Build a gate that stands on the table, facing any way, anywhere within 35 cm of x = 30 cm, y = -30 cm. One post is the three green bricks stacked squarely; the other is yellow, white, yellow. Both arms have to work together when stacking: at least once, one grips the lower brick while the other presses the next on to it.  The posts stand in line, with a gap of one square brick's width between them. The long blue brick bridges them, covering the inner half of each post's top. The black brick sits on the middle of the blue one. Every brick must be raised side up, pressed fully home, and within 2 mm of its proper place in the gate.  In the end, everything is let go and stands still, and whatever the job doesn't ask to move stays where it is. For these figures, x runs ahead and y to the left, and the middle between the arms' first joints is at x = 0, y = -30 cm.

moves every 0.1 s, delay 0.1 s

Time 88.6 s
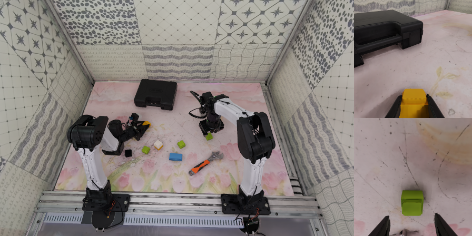C555 R537713376500600499594500535058 L453717395568528567571498429031

L500500494
L500500495
L500500495
L500500495
L500500496
L500500497
hold
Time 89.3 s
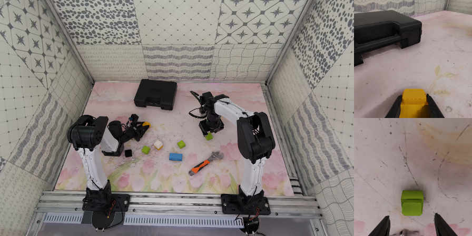C555 R537713376500600499594500535058 L453717394569527567570498429031

hold
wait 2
L500501500
L500502500
L500502500500500500524
L500502500500500500524
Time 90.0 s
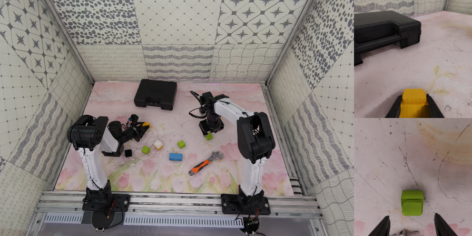C555 R537713376500600499594500535058 L453717394569527567570498429032

L500502500500500500521
L500496503
L500496503
L500496503
L500495503
L500496503
L500496503
L500496503
L500496503
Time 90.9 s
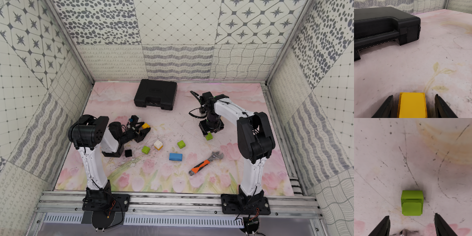C555 R537713376500600499594500535058 L453718393569528567570497429053

L500496503
L500496503
L500496503
L500497502
L500498501
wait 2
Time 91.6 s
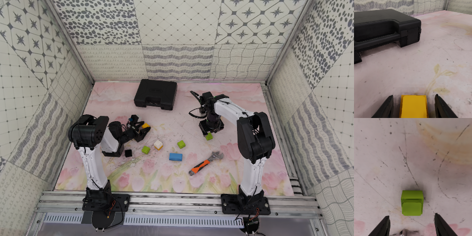C555 R537713376500600499594500535058 L453717394569527567570498429053

hold
L500491500
L500484500
L500483500495500505500
L500484500490500510500
L499492499484499515500
L498504496479499519500
L499517489474499521500
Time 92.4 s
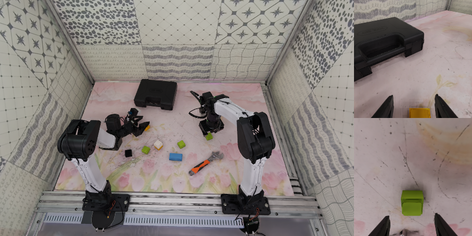C555 R537713376500600499594500535058 L453707398565536567571501430053

L498523485472500522500
L496522483471500523500
L495517483472500523500
L494513482473500523500
L494510480474500523500
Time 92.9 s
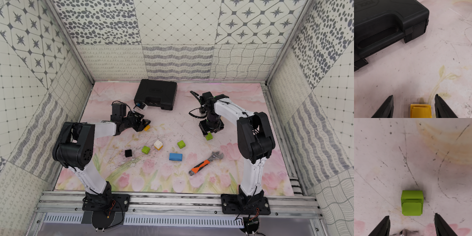C555 R537713376500600499594500535058 L454710399553566553571499430053

L493510479474500523500
L492513478473500524500
L490517476471500524500
L489519474470500524500
L488516473471500524500
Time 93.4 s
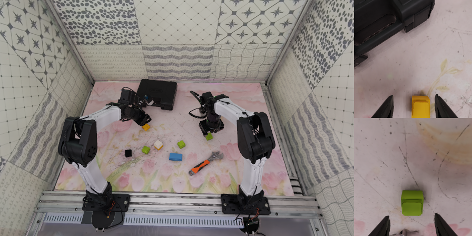C555 R537713376500600499594500535058 L454708400534587536572501430053

L489512473471500524500
L489511473472500524500
L488510472471500524500
L486513470474500522500
L486513470476500519500
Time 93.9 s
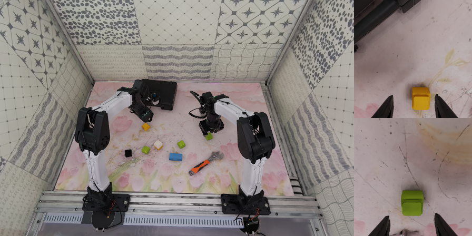C555 R537713376500600499594500535058 L454710400512598514571501430053

L486511470481500515500
L488506475486500510500
L491502478490500507500
L493501482492500505500
L495500485494500505500
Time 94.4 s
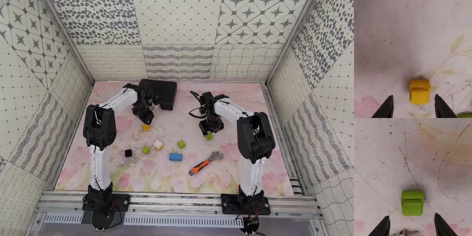C555 R537713376500600499594500535058 L452712396503600504571500430053

L495500486494500504500
L496500488495500504500
L498500491496500502500
L499500495
L499501497
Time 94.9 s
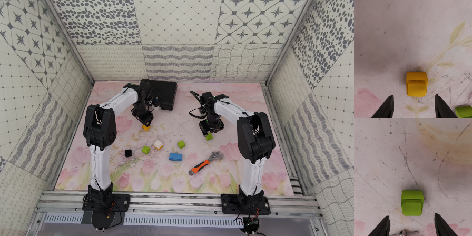C555 R537713376500600499594500535058 L451712393500600499571500430053

hold
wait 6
L501508500
L502513499500501500500
L501515499
L501516498
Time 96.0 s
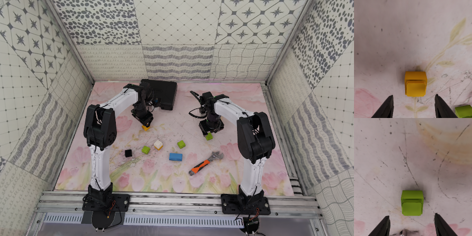C555 R537713376500600499594500535058 L451715392499600498571499430053

L501514499
L501513499
L501513500
L501513500
L501510499
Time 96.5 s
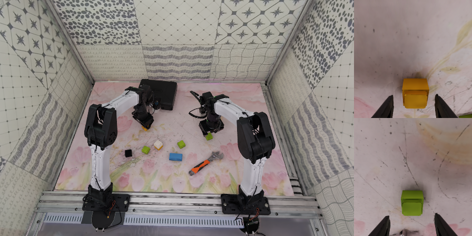C555 R537713376500600499594500535058 L451718392499600498571499430053

L501509499
L501508499
L501508498
L500507497
L500505497
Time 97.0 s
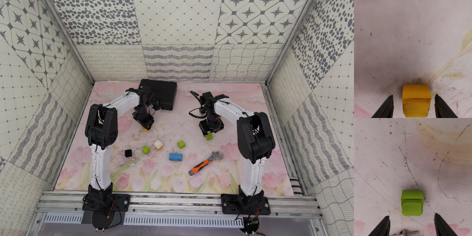C555 R537713376500600499594500535058 L451720393500600498571499430053

L500504498
L500503498
L500504498
L500503498
L500502498
hold
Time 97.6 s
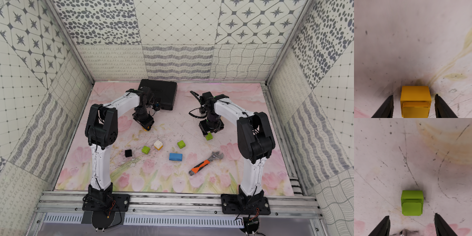C555 R537713376500600499594500535058 L451721392499600498571499430053

hold
hold
hold
L500499500500501500460
L500499500500501500460
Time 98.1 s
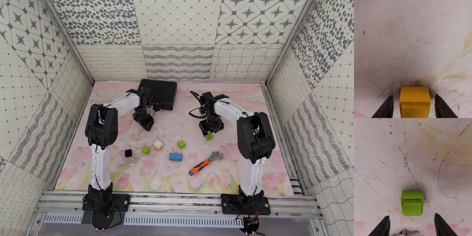C555 R537713376500600499594500535058 L451721392499600498571499430035

L500499500500500500465
L501499501500500500470
L501499501500500500470
L501499501501500500470
L500491501
L500483501
L504467496501499500490
